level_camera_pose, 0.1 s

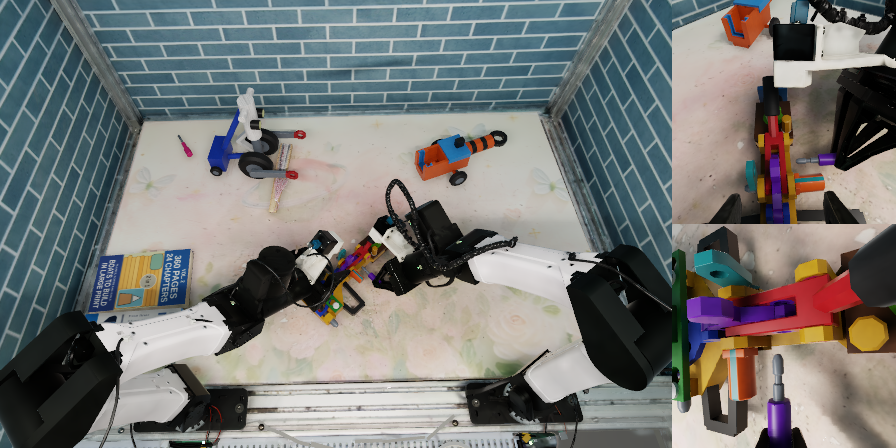R 79 786 332, -63 77 5, 66 50 57, 11. L -9 722 339, 69 44 58, 64 0 -77, 49. Camera 833, -1 86 51, 100 1 0
R520697333437577505566550557011 L498680335569544558564500423049

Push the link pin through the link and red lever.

R520697333437577505566550557000 L498680335569544558564500423046
